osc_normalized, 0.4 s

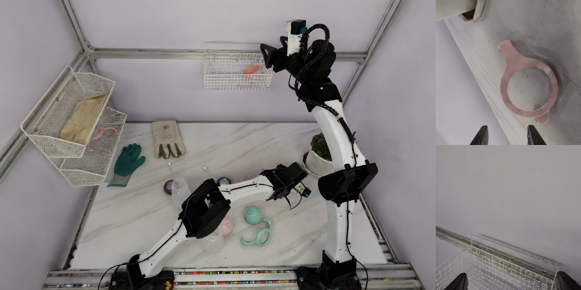R 583 -121 519, 86 48 14, 48 -88 8, 77. L 364 -201 92, 73 -27 -63, -49 43 -75, 32. Camera -143 82 870, 65 -3 -76, -2 -100 2

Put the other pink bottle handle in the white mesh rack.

[0.000, 0.000, 0.000, 0.000, 0.000, 0.000, -0.63, 0.004, 0.001, -0.003, -0.001, -0.005, 0.001, 0.31]
